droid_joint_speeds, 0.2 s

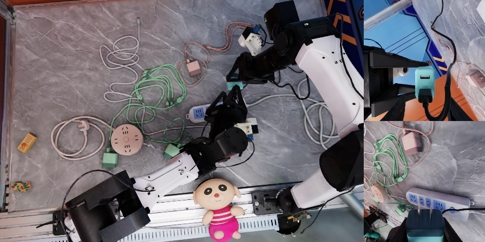R joints 7 111 93 -69 -30 9, 365 -174 137, 0 49 -87, -1 -87 -49, 40. L joints -67 121 71 33 -44 105, 323 -149 142, 91 -35 -21, -1 50 -87, 53. Camera 139 5 768, 18 -2 -98, -9 -100 0

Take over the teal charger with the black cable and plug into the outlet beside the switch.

[0.00, 0.00, 0.00, 0.00, 0.00, 0.00, 1.00, 0.06, 0.11, 0.13, -0.01, 0.07, 0.03, 0.44]
